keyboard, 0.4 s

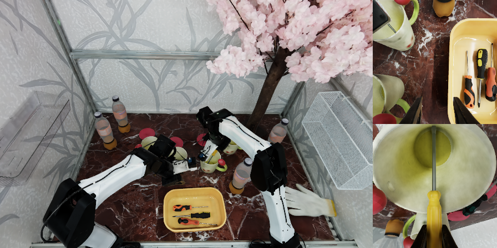R 168 768 556, 23 95 23, -72 0 70, 16. L -5 756 389, 55 83 11, 13 4 -99, 41. Camera 886, 2 74 67, 100 -2 0

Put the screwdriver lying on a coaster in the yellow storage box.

R> r7 w2 x16 L> d1 r10 w55 q4 l7 z6
